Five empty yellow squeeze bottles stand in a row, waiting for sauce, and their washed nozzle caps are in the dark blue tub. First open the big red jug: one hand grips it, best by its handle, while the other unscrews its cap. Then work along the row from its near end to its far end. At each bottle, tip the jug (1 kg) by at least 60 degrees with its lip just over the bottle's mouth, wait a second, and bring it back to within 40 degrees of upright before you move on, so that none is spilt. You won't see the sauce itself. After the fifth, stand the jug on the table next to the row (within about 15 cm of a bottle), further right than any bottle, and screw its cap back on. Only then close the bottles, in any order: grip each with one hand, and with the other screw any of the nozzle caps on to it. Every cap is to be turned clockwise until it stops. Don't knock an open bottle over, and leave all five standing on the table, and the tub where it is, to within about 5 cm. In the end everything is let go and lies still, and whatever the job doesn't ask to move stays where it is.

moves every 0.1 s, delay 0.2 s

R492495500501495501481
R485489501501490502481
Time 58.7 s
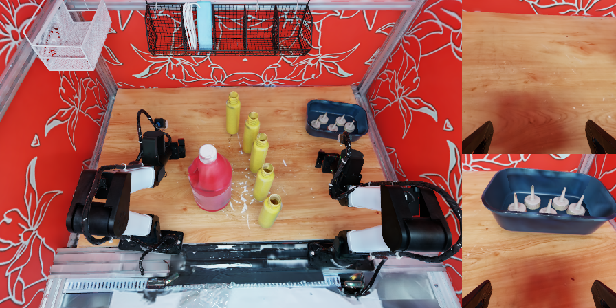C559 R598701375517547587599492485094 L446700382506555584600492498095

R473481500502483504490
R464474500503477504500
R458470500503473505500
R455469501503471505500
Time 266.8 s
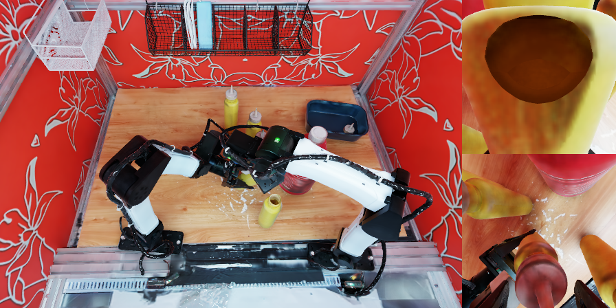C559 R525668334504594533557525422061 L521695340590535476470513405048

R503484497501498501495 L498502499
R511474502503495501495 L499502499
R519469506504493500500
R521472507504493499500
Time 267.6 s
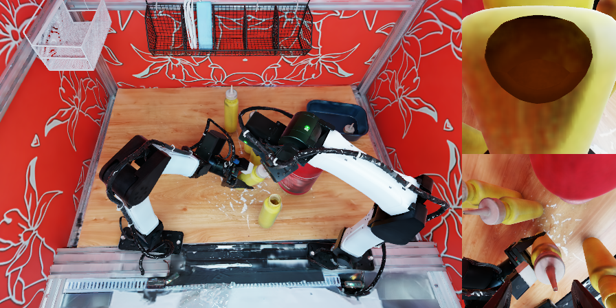C559 R532654339498592539558533425055 L520695340590535476470512405048

R508501544502493492500 L509492499496500494500
R503507548500494491500 L514488500495500491500
R499510534499494492500 L512491500496500492500
R500513533498495493500 L514493500495500492500
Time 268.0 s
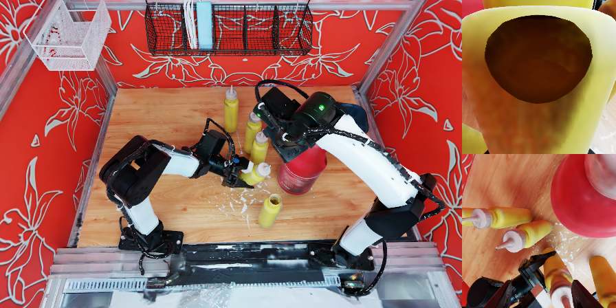C559 R537650351500591542559534427055 L521694341592533476471511405048

R502515535498495494500 L516494497493500492500
R504516544498496494500 L519494496492500491500
R502517534498496495500 L514495498494500493500
R502519532497496495500 L514494499495500492500
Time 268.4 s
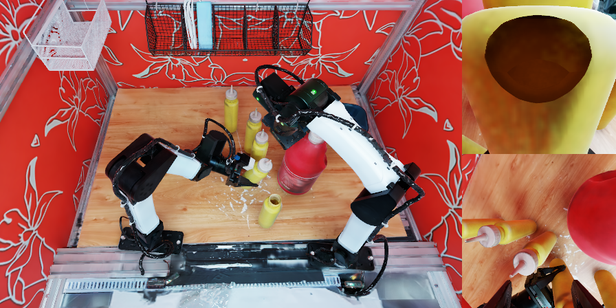C559 R539652361505591541561529427055 L524692341594524475472508404048

R505520533497496496500 L514494500496499492500
R508522541496497496500 L516498499495499492500
R506521533497497497500 L512499498496499494500
R508522530497496497500 L512500500497498493500
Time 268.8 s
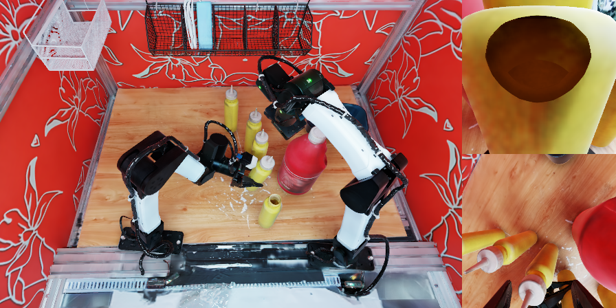C559 R542656371509592538562525426055 L528691340595516473472504404048

R512522529497496497500 L512501500497498492500
R517526534496496497500 L514505500497498492500
R513524530497497497500 L511503501498497494500
R515524528497497497500 L509502502500497495500
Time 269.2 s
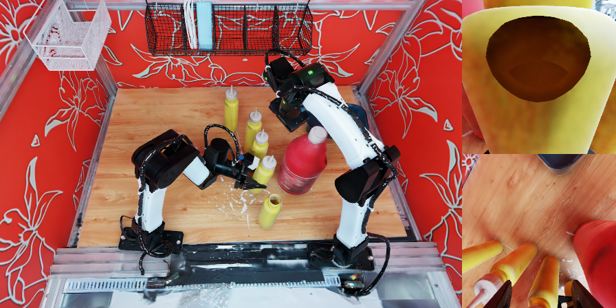C559 R548660379511593535562521425055 L531693339595510472472500404048

R518521526497496498500 L508504504501497496500
R524523529497496498500 L508513503501497498500
R519521525498497498500 L507512504500497499500
R520522523498496498500 L507508504501497499500
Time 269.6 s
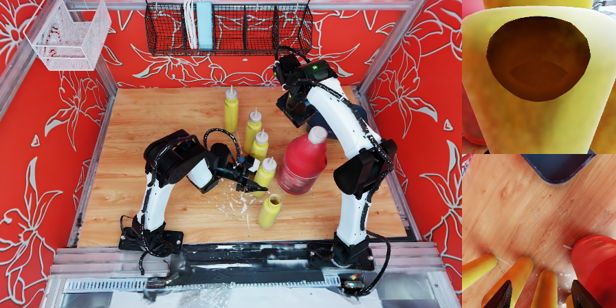C559 R557665386514594530562516423055 L532696338595506471471498404048

R522523521497496498500 L507505505502497499500
R528528522496496497500 L506509504501497500500
R523527519496497497500 L506508504501497500500
R524530518495496497500 L505509503500497501500
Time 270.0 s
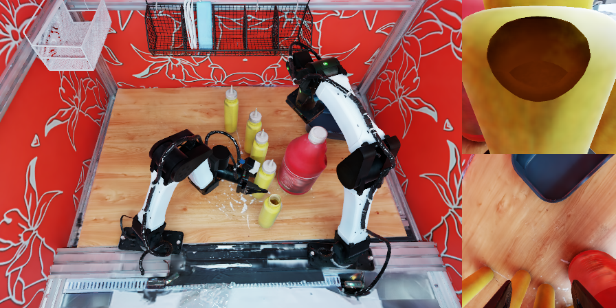C559 R566668392515594530562515423055 L532697338595506470470498405048

R525530518495496498500 L505510503500497502500
R531532519495496498500 L505511503499497502500
R524529516495497498500 L505511503499497502500
R525529516496496498500 L505511503499497502500
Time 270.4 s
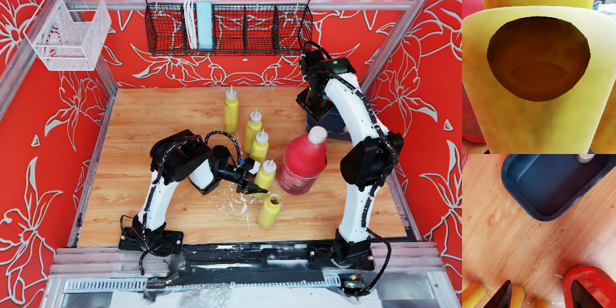C559 R574671395517595527562512422055 L532697338595506470470499405048

R526530516496495498500 L505511503499497502500
R531532518496496498500 L505511503499497502500
R525529516496497498500 L504510503499497503500
R526531516496497498500 L502510502498497503529
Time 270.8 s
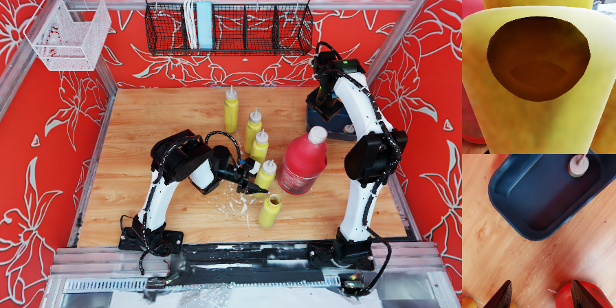C559 R585676398518595525562509422055 L533697338595505470470500405048

R526531517497496498500 L501510503498497504529
R532532519497496498500 L500506502498498502516
R525528516497496499500 L500497501
R527530516497496499500 L499493500
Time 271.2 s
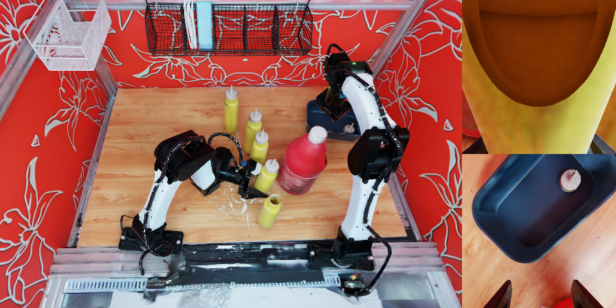C559 R593680401520595522561506421055 L534701338596509472473496404076

R527528518498496499500 L499493499502501498500
R533529521499496498500 L499493499502501498500
R526524519500497498500 L499494499
R528525518500496498500 L495493499502502498500
